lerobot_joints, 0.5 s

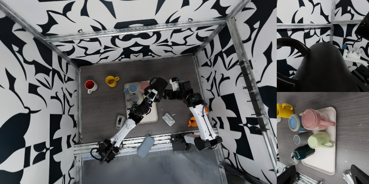R joints 11 95 96 -67 -24 19, 361 -170 239, 29 47 -84, 2 -87 -48, 93. L joints -46 102 73 36 -4 -1, 391 -98 332, 72 -68 9, -69 -72 2, 81. Camera 232 55 1088, 19 -3 -98, -12 -99 1
{"right_j1.pos": 10.7, "right_j2.pos": 94.6, "right_j3.pos": 95.5, "right_j4.pos": -67.5, "right_j5.pos": -24.1, "right_j6.pos": 18.6, "right_grip.pos": 99, "left_j1.pos": -46.3, "left_j2.pos": 102.2, "left_j3.pos": 73.0, "left_j4.pos": 36.0, "left_j5.pos": -4.0, "left_j6.pos": -0.9, "left_grip.pos": 86}

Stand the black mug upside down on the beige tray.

{"right_j1.pos": 12.3, "right_j2.pos": 94.9, "right_j3.pos": 96.3, "right_j4.pos": -68.7, "right_j5.pos": -22.9, "right_j6.pos": 17.2, "right_grip.pos": 100, "left_j1.pos": -47.1, "left_j2.pos": 102.3, "left_j3.pos": 73.3, "left_j4.pos": 35.0, "left_j5.pos": -1.5, "left_j6.pos": -0.7, "left_grip.pos": 67}
